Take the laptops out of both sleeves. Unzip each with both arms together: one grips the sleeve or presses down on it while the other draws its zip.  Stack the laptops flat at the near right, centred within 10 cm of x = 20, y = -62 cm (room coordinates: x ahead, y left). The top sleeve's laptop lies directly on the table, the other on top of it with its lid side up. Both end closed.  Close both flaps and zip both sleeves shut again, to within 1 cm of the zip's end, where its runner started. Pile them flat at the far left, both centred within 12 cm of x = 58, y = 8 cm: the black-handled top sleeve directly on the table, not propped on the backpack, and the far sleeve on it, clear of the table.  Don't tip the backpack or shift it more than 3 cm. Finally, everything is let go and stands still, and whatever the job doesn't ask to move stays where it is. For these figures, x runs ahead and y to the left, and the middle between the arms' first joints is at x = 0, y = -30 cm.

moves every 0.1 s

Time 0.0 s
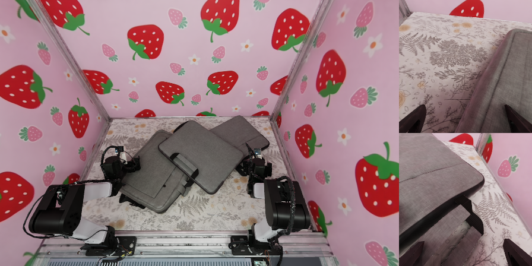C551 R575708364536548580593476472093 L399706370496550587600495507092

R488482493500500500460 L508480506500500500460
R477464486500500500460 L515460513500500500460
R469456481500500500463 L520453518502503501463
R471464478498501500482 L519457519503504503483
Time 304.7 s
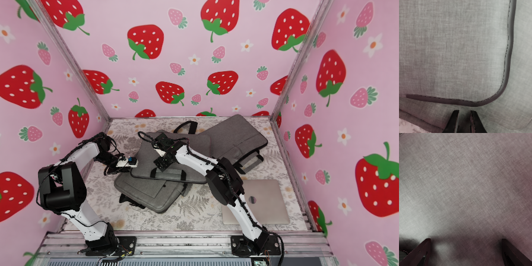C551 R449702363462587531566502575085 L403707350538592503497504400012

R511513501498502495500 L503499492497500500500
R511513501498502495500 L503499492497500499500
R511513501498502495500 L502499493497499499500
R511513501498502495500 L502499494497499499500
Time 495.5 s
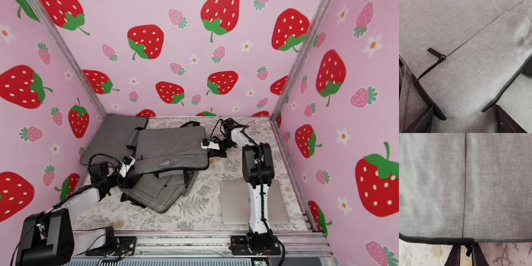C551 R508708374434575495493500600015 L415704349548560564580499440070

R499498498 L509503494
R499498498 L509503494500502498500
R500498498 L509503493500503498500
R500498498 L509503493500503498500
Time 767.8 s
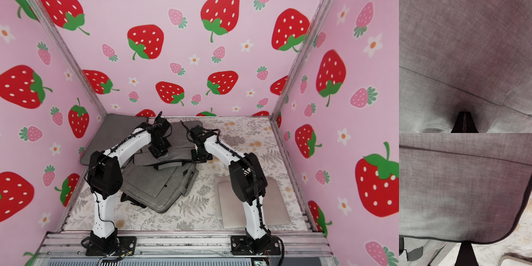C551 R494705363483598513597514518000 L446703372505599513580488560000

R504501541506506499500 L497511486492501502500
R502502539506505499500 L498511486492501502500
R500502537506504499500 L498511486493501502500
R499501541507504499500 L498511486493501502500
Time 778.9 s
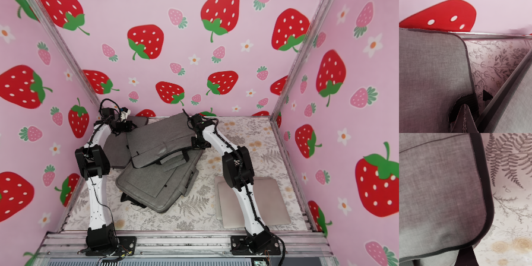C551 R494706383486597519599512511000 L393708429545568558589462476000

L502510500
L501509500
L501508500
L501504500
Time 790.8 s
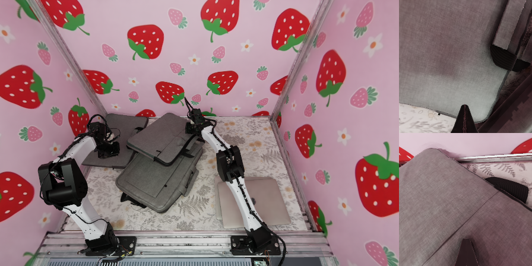C551 R479707422459572557591535520000 L380703375502596528597491524000

R500478500 L499508532495505496500
R500476501 L503508533495508497500
R502468491503499500500 L507510530495510497500
R504461481504498500500 L511512527494511497500
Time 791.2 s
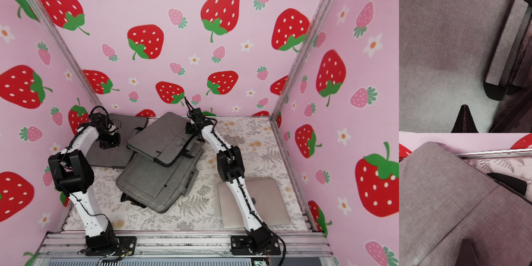C551 R480706419460574554592535519000 L379702389503596529597491520000

R504459479505498499500 L513513517494510497500
R500458480506492496500 L517513518494510497500
R496461485508487492500 L519513521494510497500
R499466485507483489500 L516513516495508497500
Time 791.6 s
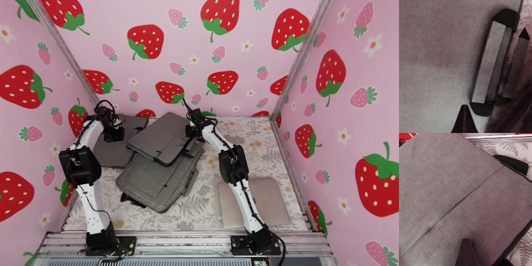C551 R480703410461579547592530525000 L382701399505595529599491513000

R501467485507481487500 L511516503494506497500
R501463487507480487500 L506517491492504497500
R500463486507479486500 L502515493494503498500
R499465486507478486500 L501514496496503498500
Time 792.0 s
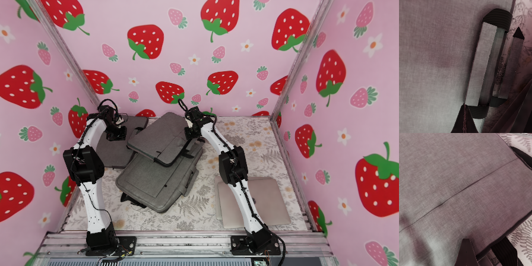C551 R480699403463585539588518543000 L384702399507596527599490510000

R501475484505478485500 L501515496496502498500
R503485480504479484500 L501514497496502498500
R505493477502479483500 L502511497497501498500
R505499469500484483500 L501505499
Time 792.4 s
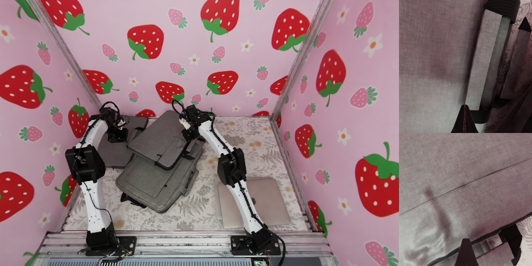C551 R479696395467590530579508561000 L385706398509597522599489509000

R503495465499488486500 L500498501
R503490470500492489500 L500497501
R501480470502494492500 L499497501
R501474473504496495500 L499497501
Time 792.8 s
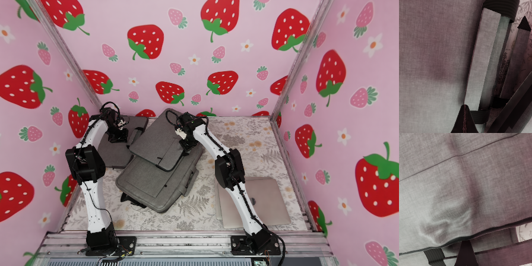C551 R478702381477596517573506568000 L386706398509597522599488508000

R501474474505498496500 L499497501
R500475486506499498500 L499497501
R499478492507500499500 L499497501
R500481494506501499500 L499497501
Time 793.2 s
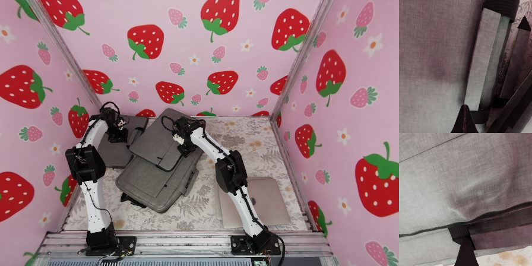C551 R477701371481597513570504571000 L386706398509597522599488508000

R501482494506502499500 L499497501
R499479496507501501500 L499497501
R499477498507501501500 L499498500
R499476502508502502500 L499498500
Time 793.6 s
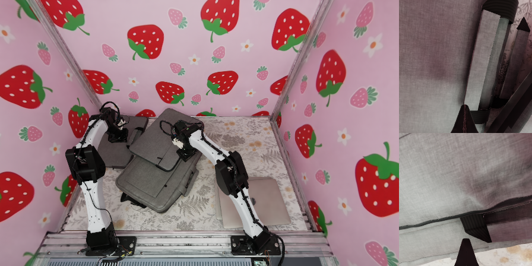C551 R477701366483598510570504571000 L386706398509597523599488508000

R498477503508502502500
R499479502508502501500
R498480502508501501500
R498479504508501502500
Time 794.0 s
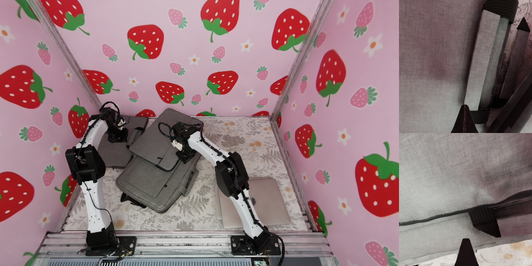C551 R477702363485598509570504571000 L386706398509597523599488508000

R499479508508501502500
R500478511508502503500
R500478512509502503500
R500478512509502503500
R500478512509501503500
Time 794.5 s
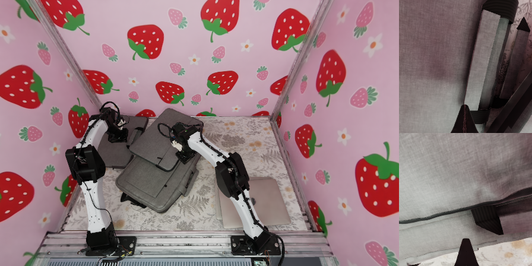C551 R477700363485598511570503571000 L386706398509597523599488508000

R499480511508501503500
R499487509505501502500
R500496506
R500500504
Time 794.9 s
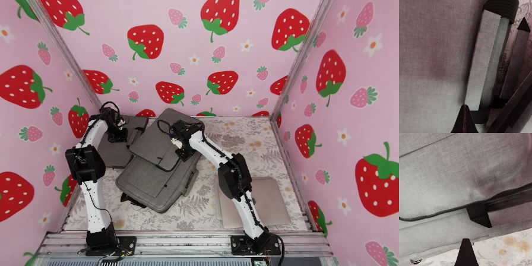C551 R477696365483597516570501571000 L385706398509597523599488508000

R499501503
R498501502
R498501501
R498501501
R499502501
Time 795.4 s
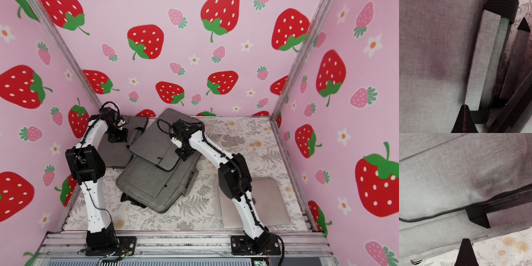C551 R476695365482597517570500571000 L385706398509597523599488508000

R500503500
R500505499
R501506498
R501506498
R493508492498495499500 L507501502501508500500
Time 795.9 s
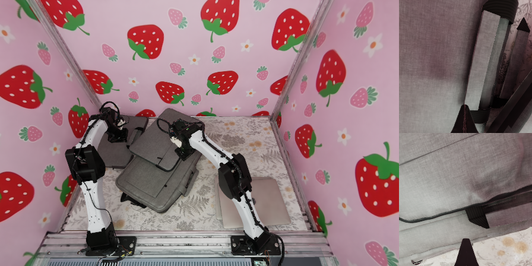C551 R476695366482597518570500571000 L385706398509597523599489508000

R485510486498491498500 L513503504501516499500
R483516484498486498500 L519505506502523498500
R482520482499482498500 L524507507502528497500
R488521487499486499500 L527515506500530497500
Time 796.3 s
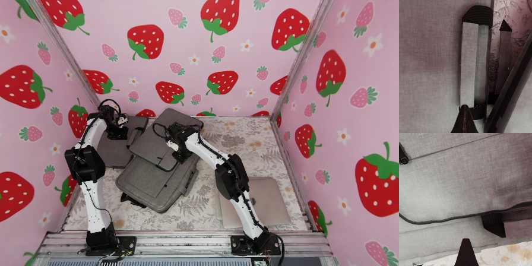C551 R472698362482597515563499578000 L387701400514595527599489490000

R495523492499491499500 L529524504498531496500
R498522495499494500500 L531531502495531496500
R498520496499496500500 L530533499494528496500
R498517496499496501500 L527529497494524496500
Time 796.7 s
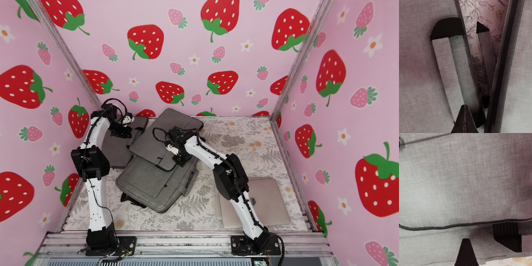C551 R472704361483598514560499580000 L393703404521595525593488465000

R495511498499497501500 L524525492493517498500
R493509499499497501500 L522522491493511499500
R493506499 L519522491492507500500
R490504501 L518522492492505501500
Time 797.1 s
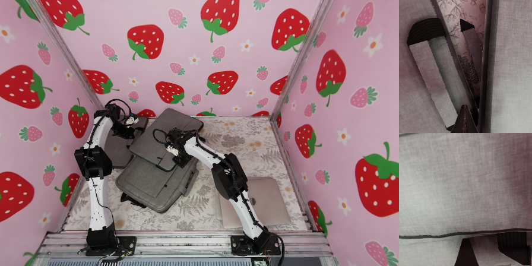C551 R472706362483598513559499581000 L397703402523595521589488457000

R488500502 L516521492492504502500
R488498501 L513523493492503502500
R492499497 L510524494493502502500
R495501494498498500500 L507524495494502501500
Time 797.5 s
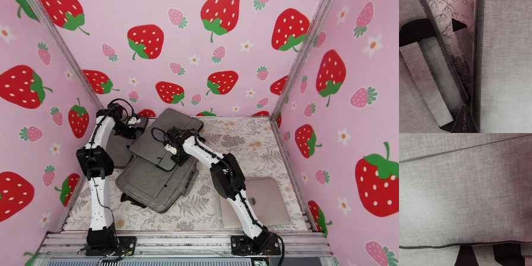C551 R469706364482597515559499581000 L399703401522596519589488456000

R497501493497498499500 L506524495494501501500
R497501493498498500500 L506523496494501500500
R497501494498498500500 L506520498495501500500
R498502493498498500500 L506519498496502500500
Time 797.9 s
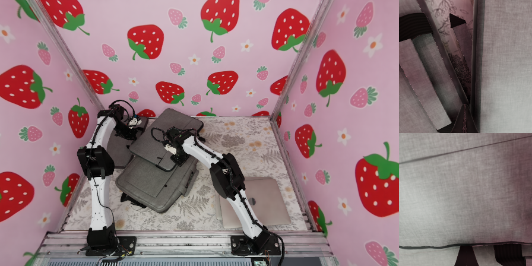C551 R469706364482597515559499581000 L400706401522596516589488455000

R498502494 L504516498496501500500
R499501495 L502509499
R500501497 L500503499
R501501498
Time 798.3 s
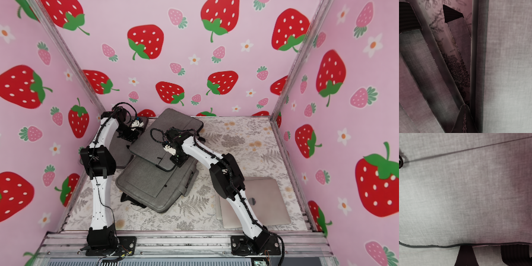C551 R468706362482597513558500581000 L401710400522597513588486455000

L500497500
L500497500
L499498500
hold
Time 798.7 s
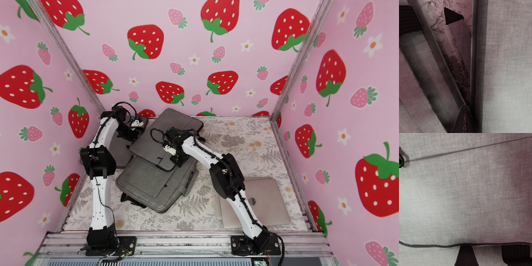C551 R468706362481597513558500582000 L401709401522597514588487455000

hold
R499501501 L502500499
R497501502 L504500498
R495501503 L506500496
R493500505 L507499495
R493498505 L507494498
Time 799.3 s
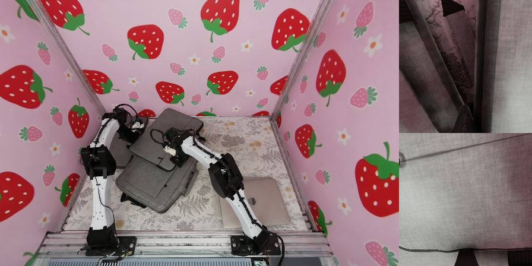C551 R468707362483598511558501582000 L401712400521597512589486455000

R492496506 L508487500
R491496503502500502500 L507486497
R489496500502500502500 L505485494503500499500
R487496496503500502500 L503484490
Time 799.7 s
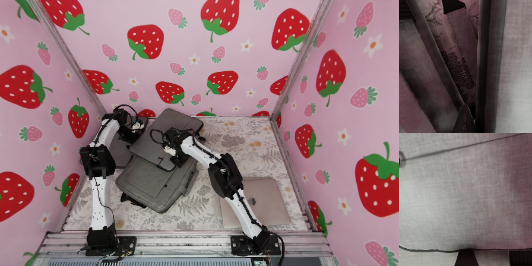C551 R468707361484598510557501582000 L400713399520597512589487456000

R485496493503500502500 L501484486
R482495491503500503500 L499484484
R481494490503501504500 L499484484502501498500
R481492494504501505500 L501484487502501497500
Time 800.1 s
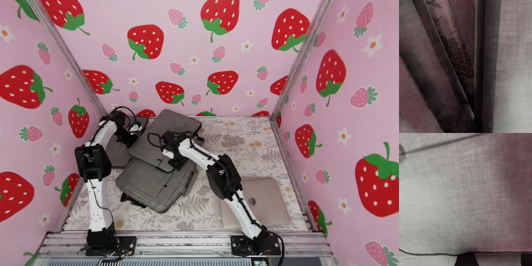C551 R467708358487599509557500582000 L398713395519597513589488457000

R482491494504501506500 L502485489502502497500
R482491494504501506500 L502485489502502497500
R482491493504501506500 L501485488502502497500
R482491495503500506500 L502485489502501497500
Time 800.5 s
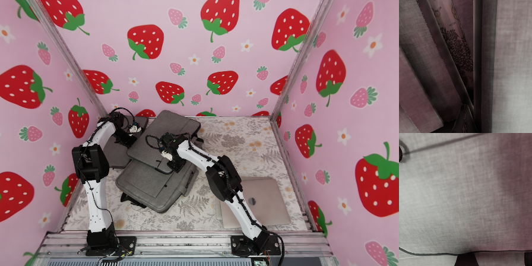C551 R466708355487599510557499582000 L397713393519597513589488456000

R482491495503500506500 L502485489502501497500
R483491495503501506500 L502485489502501497500
R483491495503501506500 L503485489502502497500
R484491496503501506500 L504485491501502497500
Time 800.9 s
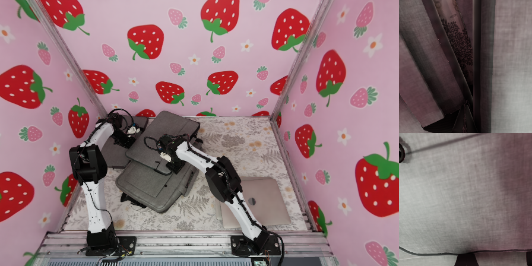C551 R465708354487599510557499582000 L396713391519597513589488456000

R485491498503500506500 L505485493501502497500
R486491500503500506500 L506486494501502497500
R487491500503500506500 L506485494501501497500
R487491500503500506500 L506485494501501497500
R487491500503500506500 L506486494501501497500
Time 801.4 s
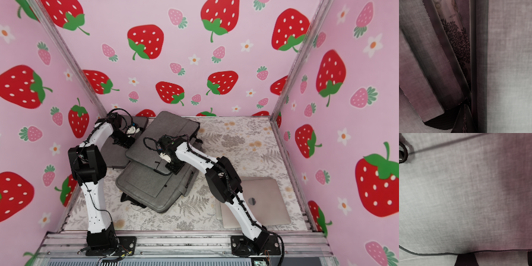C551 R464708353487599510557499582000 L396711391519597514589489456000

R487491501503500506500 L505490495501501497500
R489491503503500505500 L505496496
R491491505503500505500 L505501497
R492492506503501505500 L505503498
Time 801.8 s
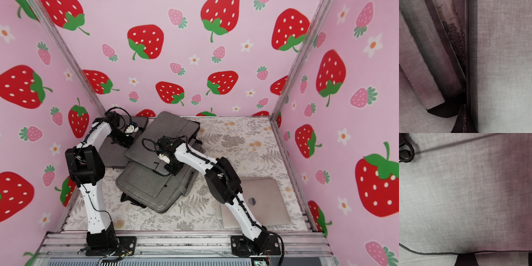C551 R463708352486598510557500582000 L396708390520597515589489455000

R493492506503501504500 L505503498
R494492506503500504500 L505503498
R494492506503500504500 L505503498
R494493506503500503500 L505503498
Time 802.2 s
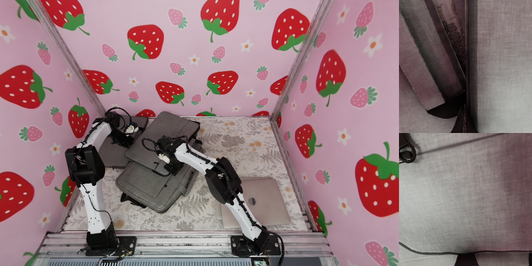C551 R463708352485598510557500582000 L396708390520597516589489455000

R495494507503500503500 L505502499
R495495506503500503500 L505501499
R495495506503500503500 L505501499
R495496506502500502500 L505501499
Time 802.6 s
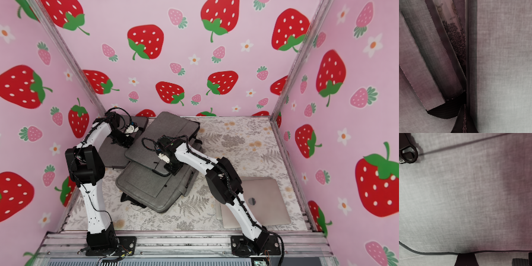C551 R463707352484598510557500582000 L396708390520597516589489455000

R496497506 L505501498
R496498506 L504501499
R496498506 L504501499
R496498505 L504501498
R496498505 L504501498
R496498505 L504501499
R496498505 L504501498
R496498505 L504501499
R496498505 L504501499
R496498505 L504501499
R496498506 L502501494496499502500
R497498506 L501501491494497505500
R497497506 L498501485494495505500
R498496506 L496501479494493505500
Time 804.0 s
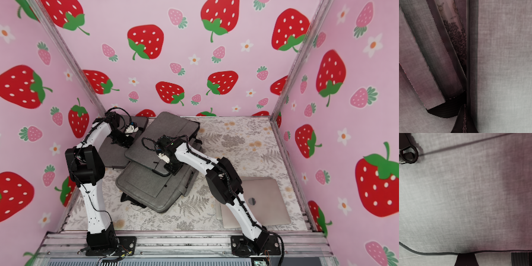C551 R463707352484598511557500582000 L396708390520597515589489456000

R498496507 L494501473494491504500
R499496507 L493500469494489504500
R497495509502500502500 L492500469495488503500
R496494509503500503500 L492499470496488502500
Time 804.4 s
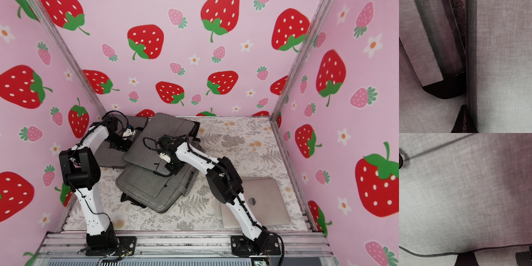C551 R464707352485598510558501581000 L393709383516598515593490465000

R494494509503499503500 L493499471496488502500
R493494509503499503500 L494499474497489502500
R492494508503499503500 L496499481498491502500
R491494509503498503500 L496498485498492502500
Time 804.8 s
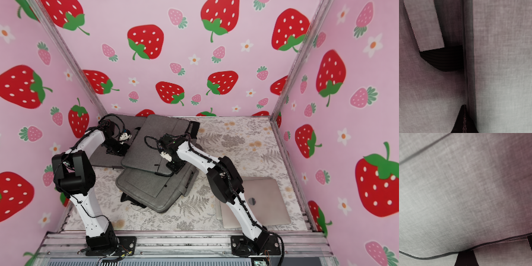C551 R465707354486598511559500581000 L391709376515598514596489474000

R490494510502498503500 L496499487499492502500
R489495509502498503500 L497499488499493502500
R490498508501498503500 L497498488499493502500
R490505505499497501500 L499496490500494502500
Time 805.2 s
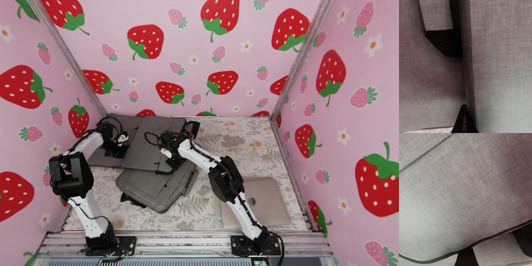C551 R465703357484598514560498580000 L390709372513598514598490482000

R491508503498497501500 L499496492500495502500
R490510502498497500500 L499495492501495501500
R491517499496496499500 L500494494502495501500
R491520496495496498500 L500492497502496501500
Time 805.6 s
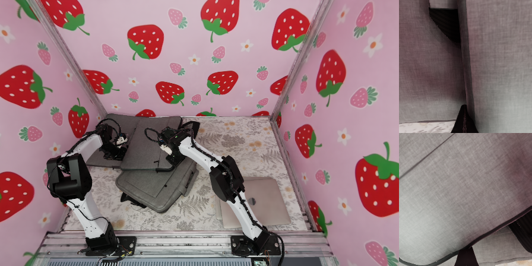C551 R465700360482597518561497580000 L389710369512598513599490487000

R491521494495496498500 L501493500502498501500
R492521491494496498500 L502493502
R492520489494496498500 L502493502
R492520489494496498500 L502493502503500501500
R492520489494496498500 L502493502503501501500
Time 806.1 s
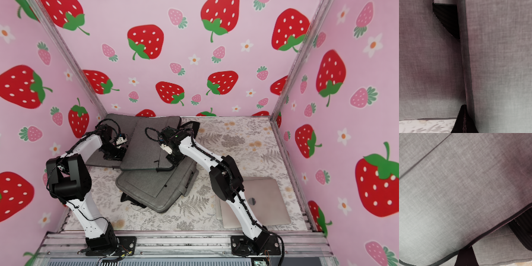C551 R465700362482597518561497579000 L389710368512598513599490489000

R492520489494496498500 L502493502503501501500
R492520489494496498500 L502493502503501501500
R492520489494496498500 L502493502503501501500
R492520489494496498500 L502493503503501501500
R492520489494496498500 L502493503503501501500
R492520489494496498500 L502493503503501501500
R492520489494496498500 L502493503503501501500
R500500500500500500500 L500500500500500500500
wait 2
R499502496
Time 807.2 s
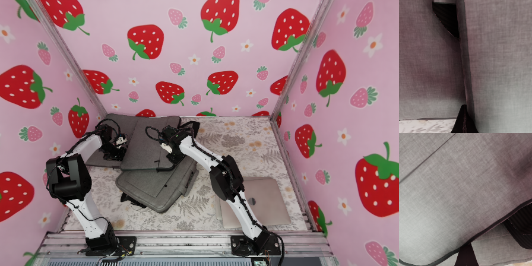C551 R465700363481596520561496579000 L389710368512598513599490490000

R499503494
R500503494
R500503494
R498503494494496498500 L501499500502500501500
R497504494490493496500 L503499500503501502500
R493506494490494496500 L500500501503500502500
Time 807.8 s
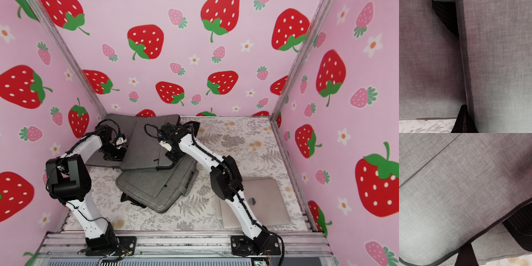C551 R464695365481596521560495580000 L389710368511598513599490490000

R491519492490496496500 L496499503502499502500
R486531487490497497500 L490499505502497501500
R479534486491498499500 L483499507501496501500
R471532487494500502500 L475500509500494501500
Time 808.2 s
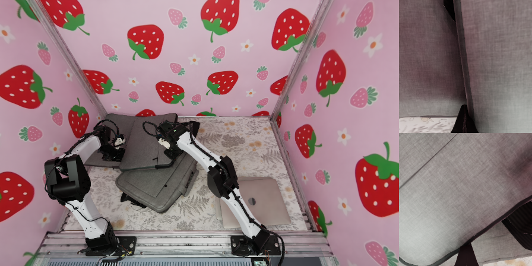C551 R462696366481596519560495580000 L386710368511599513599490493000

R465530488496501505500 L470500512500492501500
R461526491498502507500 L468502515500492502500
R460526495499503508500 L467504514500491502500
R461529496500504507500 L465504513499491502500
